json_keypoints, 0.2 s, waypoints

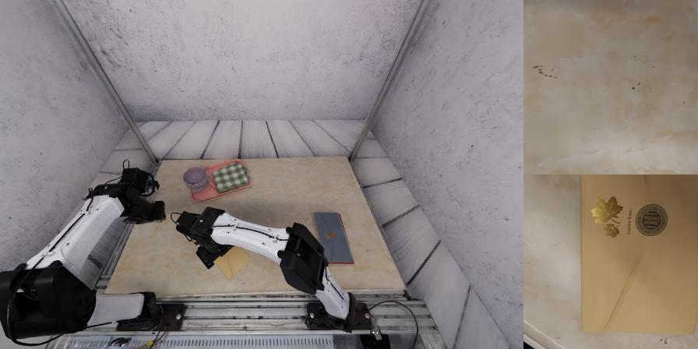R 175 92 116, 6 5 -100, 71 -71 1, 72. L 289 331 162, 24 3 -97, 9 -100 -1, 32. Camera -61 -59 802, 66 0 -75, 0 -100 -1
{"right": {"points": [167.7, 86.7, 235.8, 142.7, 124.9, 115.7, 207.7, 59.7, 116.7]}, "left": {"points": [260.3, 327.5, 278.4, 291.4, 304.7, 161.8, 286.7, 356.7, 162.1]}}

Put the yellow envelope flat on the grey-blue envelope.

{"right": {"points": [172.9, 97.1, 200.3, 146.5, 132.1, 79.4, 210.3, 64.8, 81.6]}, "left": {"points": [260.3, 327.5, 278.4, 291.4, 305.1, 161.8, 286.7, 356.4, 162.1]}}
